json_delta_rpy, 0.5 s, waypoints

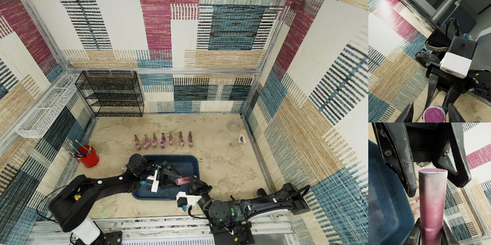R 154 -126 215, 92 40 -2, 20 -43 88, 24. L 141 -71 249, -52 -85 7, -56 27 -78, 45. Camera -116 -48 911, 65 -10 -75, -14 -99 2

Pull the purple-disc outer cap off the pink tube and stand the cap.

{"right": {"grip": 0.00}, "left": {"position": {"x": 2.1, "y": -1.8, "z": -7.5}, "rotation": {"roll": 0.5, "pitch": 0.8, "yaw": -0.2}, "grip": 0.47}}
